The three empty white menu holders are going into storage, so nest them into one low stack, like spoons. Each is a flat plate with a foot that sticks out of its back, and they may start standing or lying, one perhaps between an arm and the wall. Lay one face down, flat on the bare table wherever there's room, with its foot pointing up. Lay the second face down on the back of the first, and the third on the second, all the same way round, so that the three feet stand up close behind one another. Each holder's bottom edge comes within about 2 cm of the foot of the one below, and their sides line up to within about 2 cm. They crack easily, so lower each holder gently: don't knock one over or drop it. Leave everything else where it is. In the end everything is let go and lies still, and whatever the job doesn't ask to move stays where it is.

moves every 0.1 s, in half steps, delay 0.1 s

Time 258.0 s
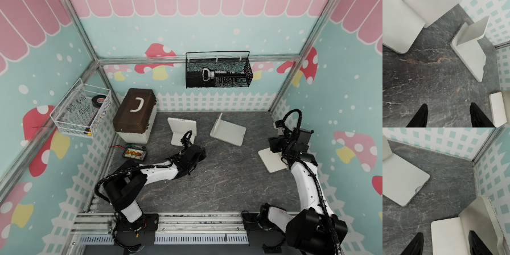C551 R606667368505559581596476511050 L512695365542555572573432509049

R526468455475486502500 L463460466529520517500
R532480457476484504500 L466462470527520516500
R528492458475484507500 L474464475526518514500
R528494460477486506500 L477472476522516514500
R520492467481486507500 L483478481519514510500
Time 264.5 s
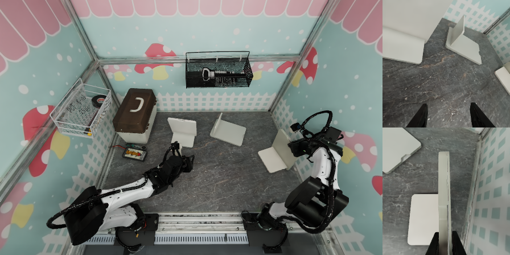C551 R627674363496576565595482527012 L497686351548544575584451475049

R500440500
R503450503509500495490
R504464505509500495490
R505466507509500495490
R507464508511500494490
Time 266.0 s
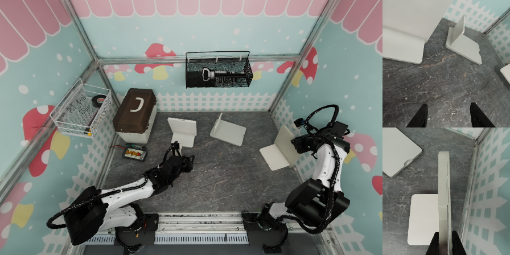C551 R627666363496575566594481527012 L497686351548544575584451475049

hold
hold
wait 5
R496492506501504508490
R491480512503508516490
R482472521507512525490
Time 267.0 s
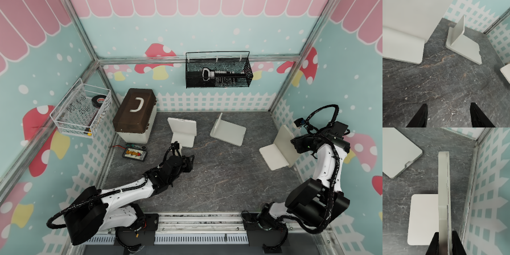C551 R626665363496574567595483526012 L497686351548544575584451475049

R475470526506516536490
R463484534506516547490
R456494539504516554490
R451502543504516558490
R453502546506518559490
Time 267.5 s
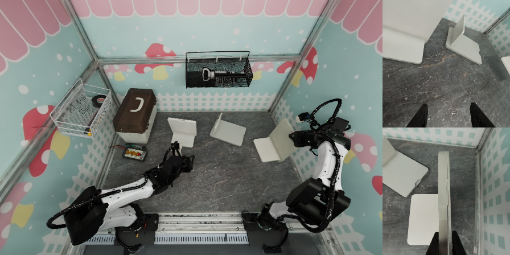C551 R622660368488569572599502515012 L497686351548544575584451475049

R456502549508518559490
R456508549508516559490
R454522550505516562490
R454530550503514563490
R455534552503514563490
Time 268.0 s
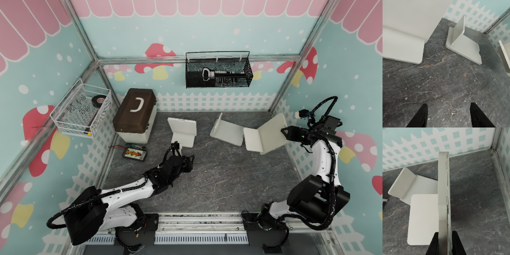C551 R615660376475559577594533505012 L497686351548544575584451475049

R457532553505514562490
R460532554505514562490
R462532556507512561490
R463536558506512559490
R463538558506512559490
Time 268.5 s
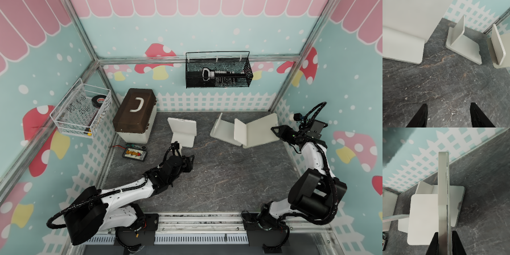C551 R608667384465547581577564496012 L497686351548544575584451475049

R464540555505512556490
R468540554506510553490
R471538550507510550490
R472538548508510548490
R471540544509510543490
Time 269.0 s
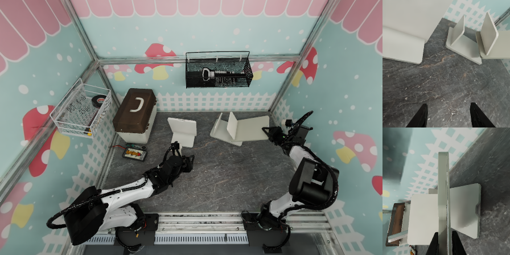C551 R603679392458535583551585490012 L497686351548544575584451475049

R470538542508510542490
R473536537509510537490
R479530531511510530490
R485522524511510524490
R492510520512510515490
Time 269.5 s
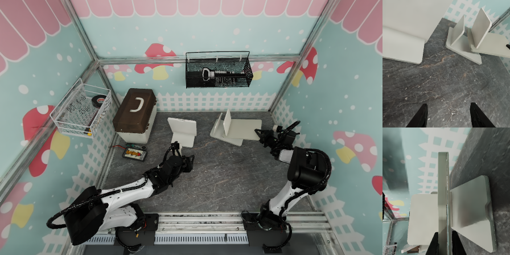C551 R597690398454525585528595487012 L497686351548544575584451475049

R495508517510510511490
R496510514509508507490
R498516511506508506490
R499522509504508505490
R498524507503508503490
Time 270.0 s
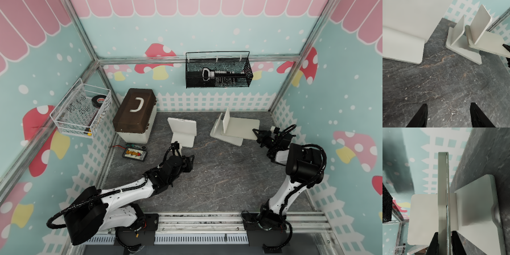C551 R596692400454519587520597489012 L497686351548544575584451475049

R499524509503508503490
R497524510503508503490
R498518507503508501490
R499514504503508501490
R503508503502508499490
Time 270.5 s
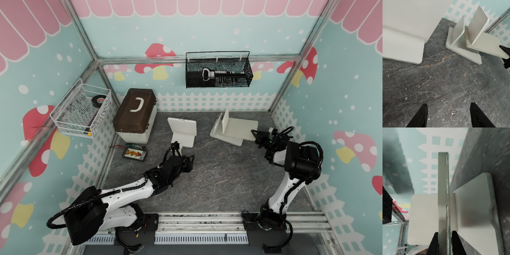C551 R595695401454518587517598489012 L497686351548544575584451475049

R503508503502508499490
R505510502502508499490
R505510502502508499490
R503510503501506497490
R503508501
